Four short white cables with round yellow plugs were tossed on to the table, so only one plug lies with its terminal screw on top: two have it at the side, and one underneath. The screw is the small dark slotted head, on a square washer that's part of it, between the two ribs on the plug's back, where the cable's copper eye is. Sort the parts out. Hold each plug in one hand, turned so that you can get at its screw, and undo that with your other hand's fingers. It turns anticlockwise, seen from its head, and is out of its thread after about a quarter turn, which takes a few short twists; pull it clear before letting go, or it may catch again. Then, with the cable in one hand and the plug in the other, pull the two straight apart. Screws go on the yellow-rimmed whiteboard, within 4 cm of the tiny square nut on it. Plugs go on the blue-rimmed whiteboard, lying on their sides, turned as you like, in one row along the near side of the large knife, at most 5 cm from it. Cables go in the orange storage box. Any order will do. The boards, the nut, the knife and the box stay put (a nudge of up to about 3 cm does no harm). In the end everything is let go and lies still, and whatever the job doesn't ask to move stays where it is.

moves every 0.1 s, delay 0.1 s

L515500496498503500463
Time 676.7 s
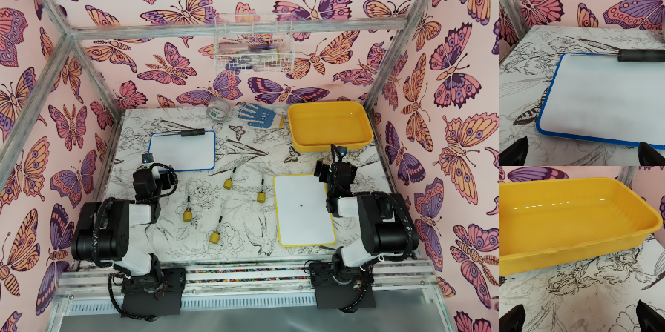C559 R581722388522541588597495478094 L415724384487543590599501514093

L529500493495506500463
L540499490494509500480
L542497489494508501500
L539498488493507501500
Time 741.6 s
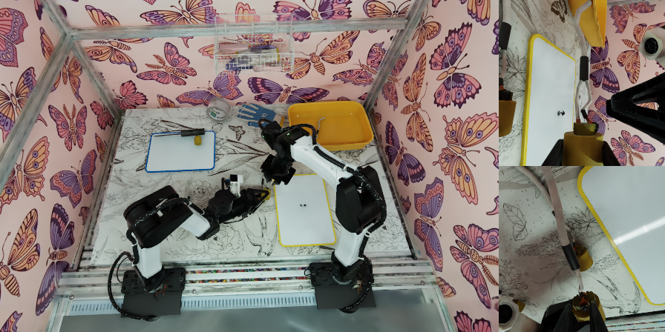C559 R519714362477597496583517448015 L517720354585522548522403505030

R499493495
R500496495
R501499496
R501501497
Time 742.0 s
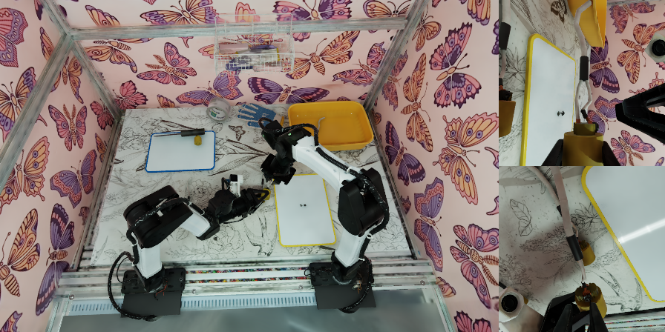C559 R519712361476597497583519448015 L517720354585522548522403505030

hold
hold
hold
hold
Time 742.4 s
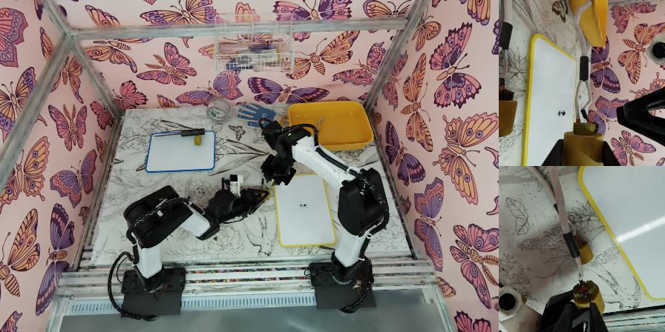C559 R519712360476597496583518447015 L517720354585523548523403506030

hold
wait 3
R499505499500500502500
R498509497501500504500
R498511497501500505500
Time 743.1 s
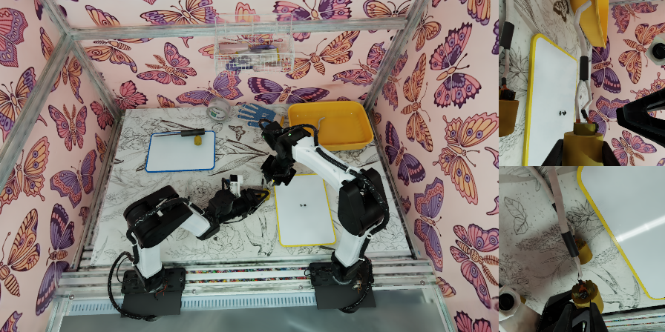C559 R520715359476597494583517447015 L517720354585523548523403506030

R496507500503500506500
R494501505504500506500
R494501507504501505500
R494503507504501504500
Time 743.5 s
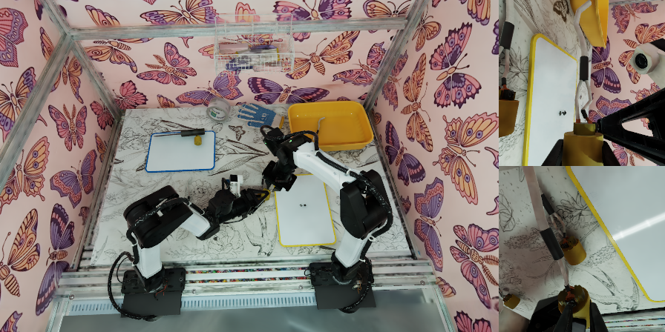C559 R519717357473596494583519447015 L517720354585523548523403506030

R495505506503501503500
R495505505503500502500
R495502505 L500498500
R496501504 L500497500
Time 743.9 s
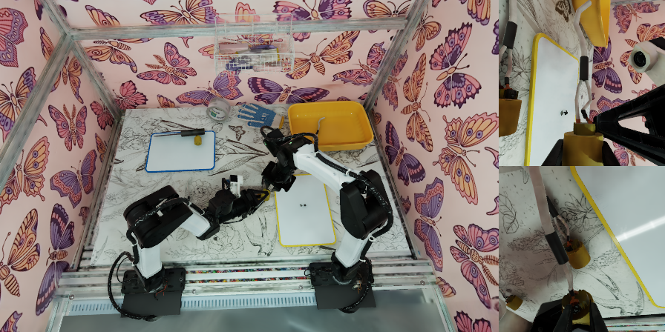C559 R519719357472596495582521447015 L517721354585524548524403506030

R497501503 L500497500
R498501503 L500497500
R498501503 L500497500
R498501503 L500497500
R498501502 L501497500
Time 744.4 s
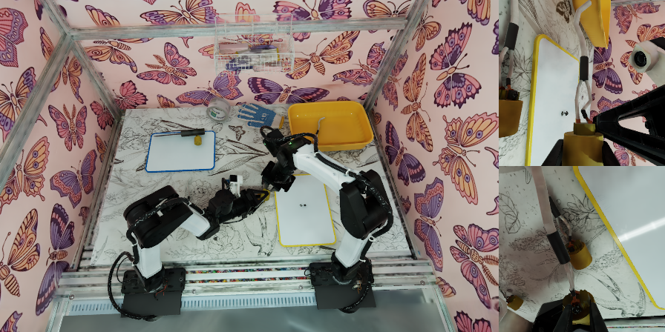C559 R518719358472596496582522448015 L516721354584524548524403506030

R499501502 L501497499
L501497499
L501497499
L501497498
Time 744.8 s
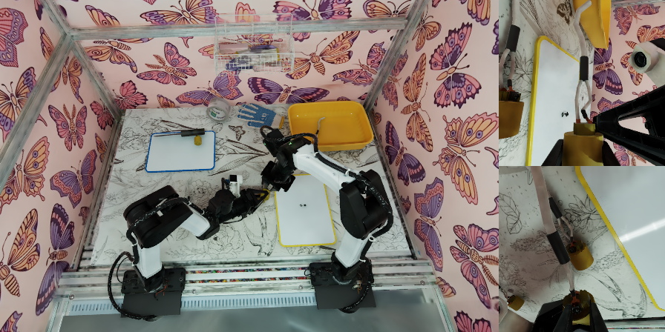C559 R518719358471596496582523448015 L516721354584524549524403506030

L501497498
L501497498
R499500503 L501497499
R498500505 L501497499
R498500505 L501497499
R498500505 L501497499
R498500505 L501497500
R498500505 L501497500
R498500505 L501497500
R499500504 L501497499
R499501503 L501498499
R500501502 L502498498
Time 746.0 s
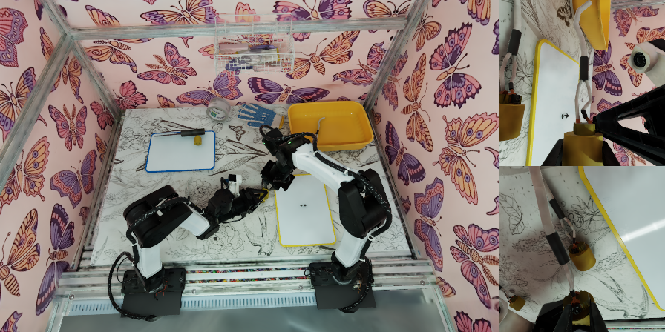C559 R518719359471596496582522448015 L516721355584524549524403507030

R500500502 L502498498
R500500502 L502497498
R500500502 L502497499
R500500502 L502498499
L502498499
L502498499
L502498499
L502498499
L502498499
R498500504 L502498499
R497501506 L501498499
R497500506 L502498499
R498500505 L502498498
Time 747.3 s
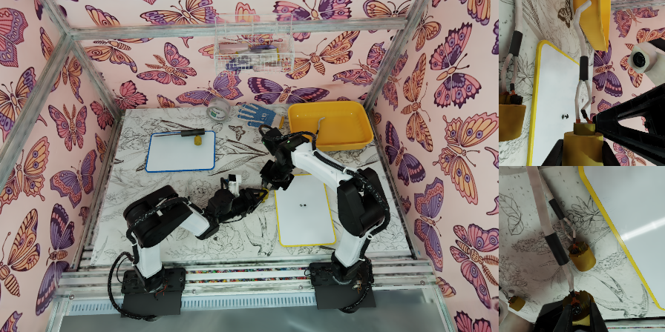C559 R517719359472596495582521447015 L515721355583524550524403507030

R498500504 L502498498
R498500504 L502498498
R498500504 L502498498
R498500504 L502498498
R498500504 L502498498
R498500504 L502498498
R498501504 L502498498
R498500504 L502498498
R498500504 L502498498
R498500504 L502498498
R498500504 L502498498
R498500504501501501486 L502498498
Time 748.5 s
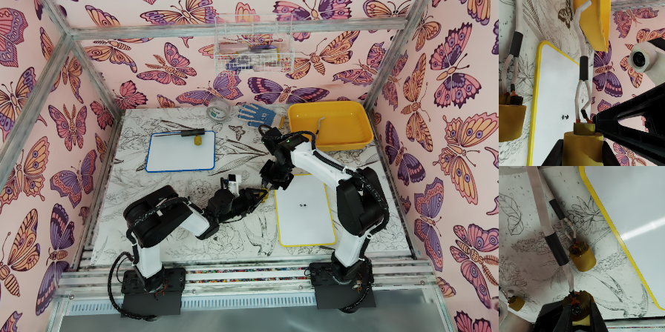C559 R517719359472596495583521448015 L515721355583524550524403507030

R498500504501501501486 L502498499
R498501501 L501497500
R504500492497500499500 L492510509498495504490
R507497487495500498500 L485527514494491509490
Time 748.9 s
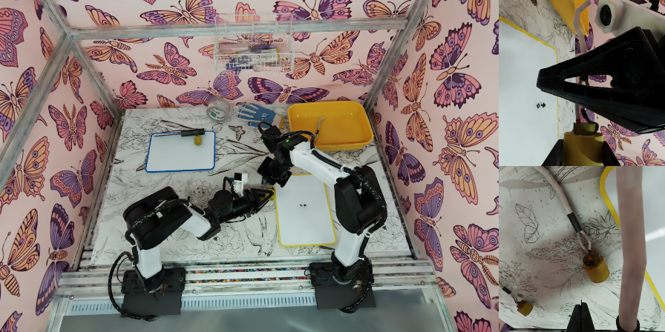C559 R515720364469595501582527449000 L521712351590511542513401497030

R508498486495500498500 L484533513492491511490
R506497486497493498500 L485533512492491511490
R505497489501486498500 L487532509492492510490
R504497490503480498500 L489528506493494509490
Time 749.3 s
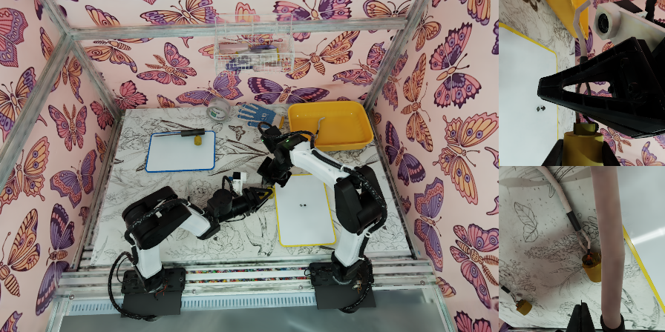C559 R515720363470595499583526452000 L519714352588515545516401500030

R504496492505476499500 L491523505495495507490
R503496493506474499500 L495517502496497505490
R502496494507473499500 L498511500498499503490
R501495495507473500500 L500505499
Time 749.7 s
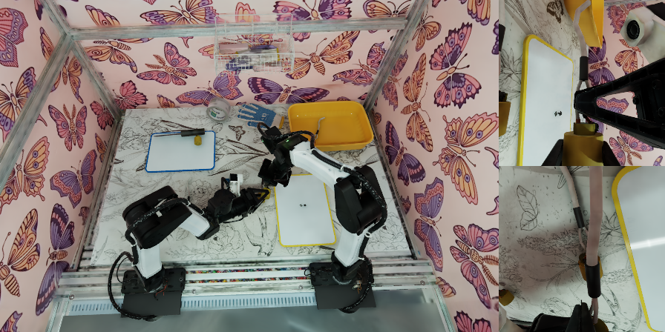C559 R516720362470595498592528472000 L516719354585522549522403505030

R501495496508473500500 L501502498
R500495496508472500500 L502499498
R499495496508472500500 L502499497
R499495497509472500500 L502498497
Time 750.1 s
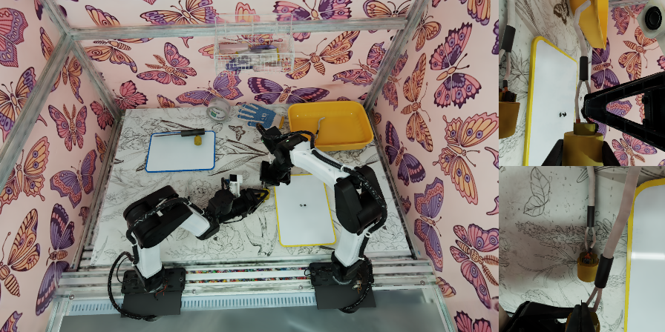C559 R516720362470595497596529497000 L516720354584523549523403506030

R498495497509472500500 L502498498
R498496497507479500500 L502498498
R499496497504486500500 L501498498
R499496498502492500500 L501498499
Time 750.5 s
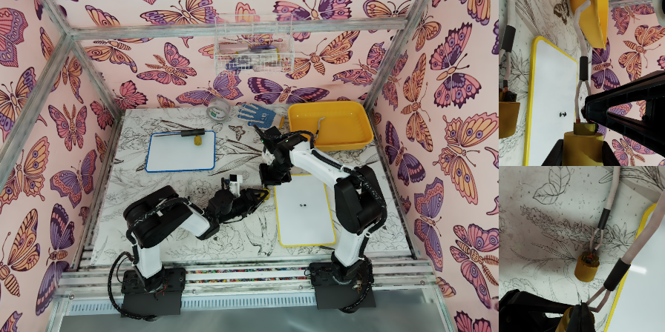C559 R516720362471596497594530518000 L516720354584523549523403506030

R499496498501495500500 L501498499
R499496498501496500514 L501498499
R499496498501497500514 L501498499
R499497498501498500511 L501498499
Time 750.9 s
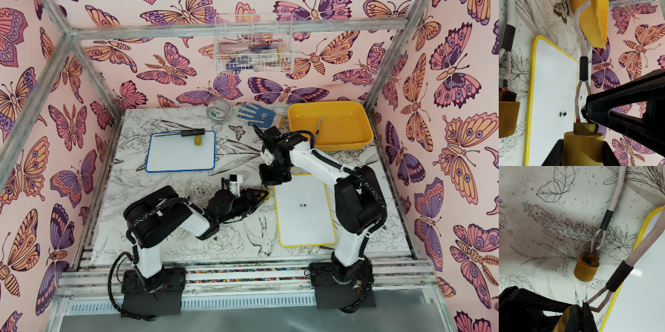C559 R516719362471596497593529522013 L516720354585523548523403505030

R500498498
R500498499
R500498499
R503491500
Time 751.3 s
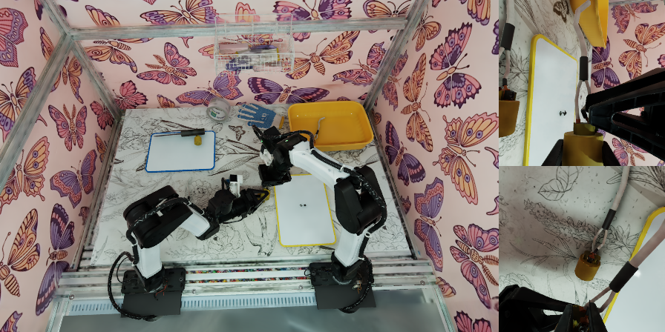C559 R515719361471596497593529523013 L516720354585523548523403505030

R505484500
R507485499
R508489497
R509495494
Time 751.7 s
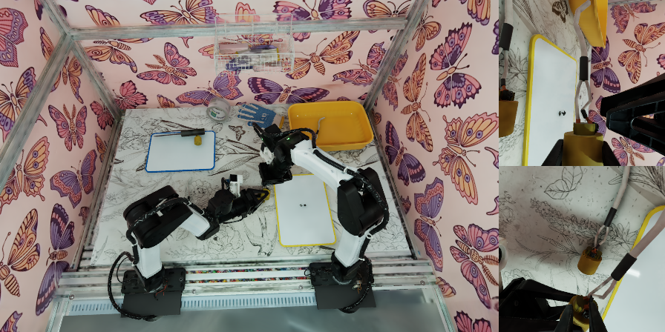C559 R516715361470595497592530524013 L516720354585522548523403505030

R510499493
R511502492
R510505493497501498500
R508507496490523498500
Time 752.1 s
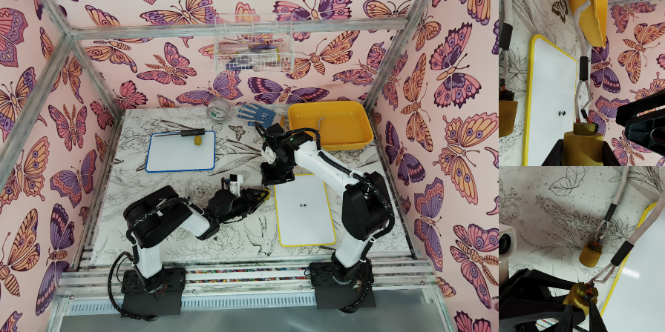C559 R517712359470595498592530525013 L516720354585522548523403505030

R507508498483544498500
R506507499478563498500
R506507500475572498500
R506507500481556498500
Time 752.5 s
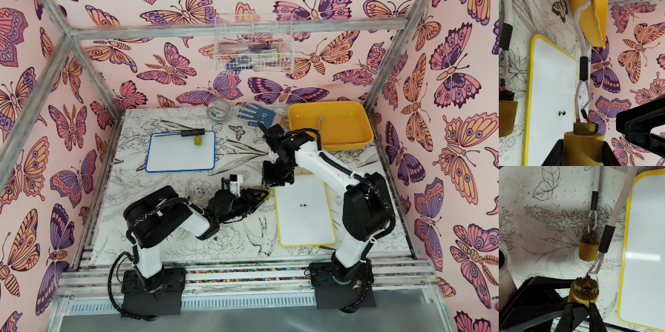C559 R517713358470595497594529480013 L516720354585522548523403505030

R505507500487537498500
R505507500492521499500
R505507500495513499500
R505507500496508499500
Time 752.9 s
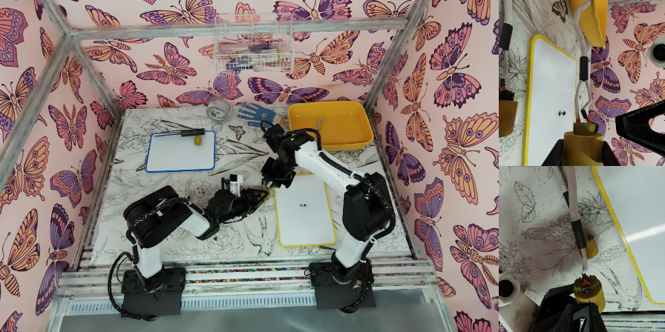C559 R518713358470595497585525453013 L516720354585522548523403505030

R505507500497506499500
R505507500498504499500
R503506500
R501503500
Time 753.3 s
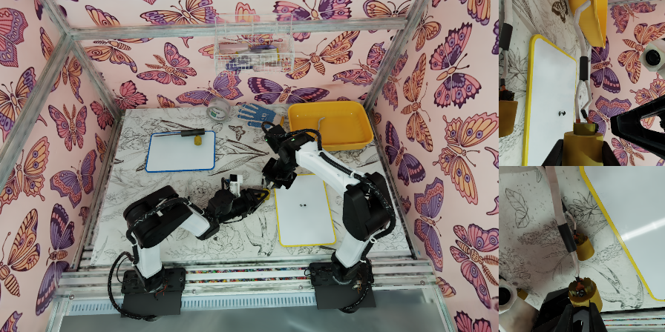C559 R519714357471596496582522447013 L516720354585522548523403505030

hold
hold
hold
hold
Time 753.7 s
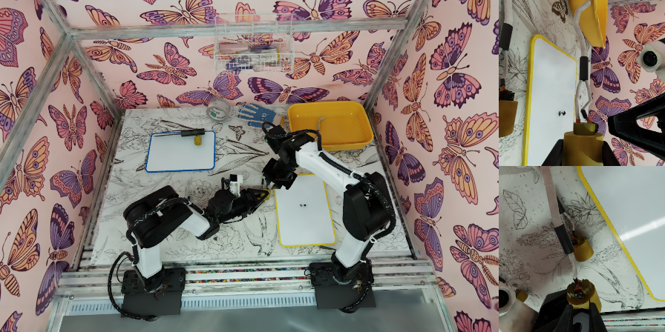C559 R519714358471596496582523447013 L516720354585522548523403505030

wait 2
R499504501
R498506502500498500500
R497509503
R497509503
R497512502
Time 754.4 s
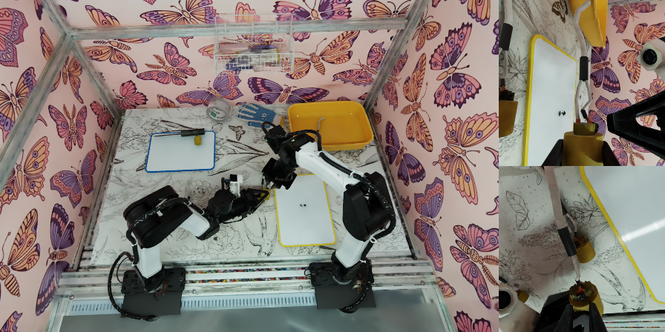C559 R518715359470595497582524448013 L516720354585522548523403505030

R497513501
R497513500
R497510500
R497507500
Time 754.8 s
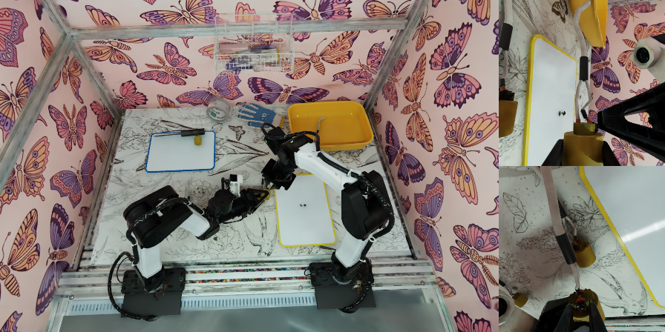C559 R518717359470595497582524448013 L516720354585522548523403505030

R498506500
R498506499
R498506499
R499505499
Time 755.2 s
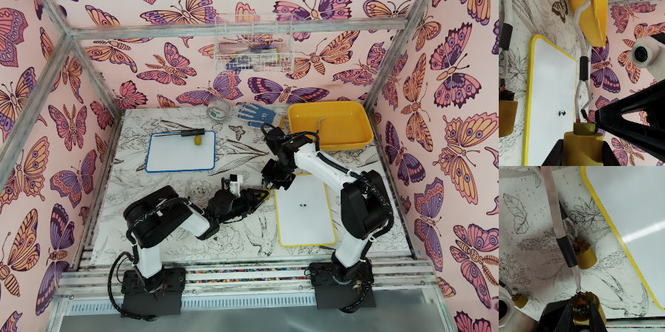C559 R518718359470595497582524448013 L516720354585522548523403505030

R499503499
hold
hold
hold
